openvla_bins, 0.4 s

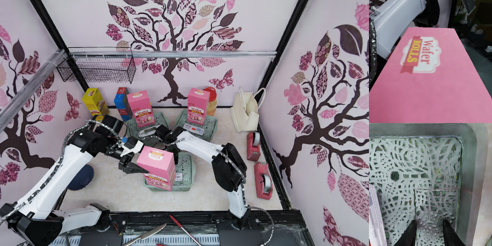R -80 199 849, -21 62 76, -1 -78 63, 34. L -130 142 592, 91 39 10, -25 74 -62, 61. Camera 891, 0 -64 -77

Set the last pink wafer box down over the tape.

136 122 113 123 133 124 99 128 128 128 128 128 128 57
